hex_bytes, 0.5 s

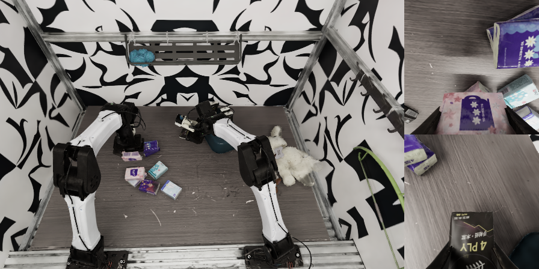R -41 808 616, -52 79 32, 33 -16 93, 37. L -278 785 492, -1 100 -6, 99 2 13, 64. Camera 879, 2 79 61, 100 -2 0

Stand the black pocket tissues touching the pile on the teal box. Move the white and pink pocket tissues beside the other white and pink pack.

6AE9675A66F14964DDA3B7588056E7899BD6705547
